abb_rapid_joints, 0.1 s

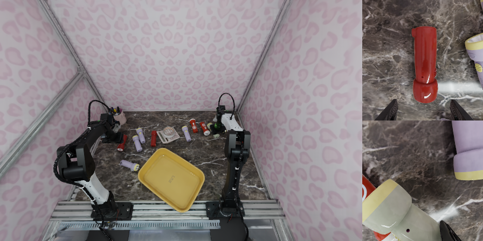R joints -4 126 105 -59 -3 -22, 474 -322 58, 16 5 -99, 32 -95 0, 37. L joints 8 104 80 -53 1 10, 382 358 89, 20 0 -98, -1 -100 -1, 62. Camera -98 -65 898, 63 -1 -77, -1 -100 0
T_ROB_R: MoveAbsJ [-3.8,126.4,105.5,-58.7,-3.2,-21.6], vmax, fine, tool0;
T_ROB_R: g_MoveTo 37.1;
T_ROB_L: MoveAbsJ [7.7,104.3,79.7,-53.2,1.3,9.7], vmax, fine, tool0;
T_ROB_L: g_MoveTo 62.1;

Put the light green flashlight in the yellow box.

T_ROB_R: MoveAbsJ [-1.1,113.2,100.2,-64.3,-4.4,-44.0], vmax, fine, tool0;
T_ROB_R: g_MoveTo 0.0;
T_ROB_L: MoveAbsJ [8.0,104.9,81.2,-55.0,1.3,10.2], vmax, fine, tool0;
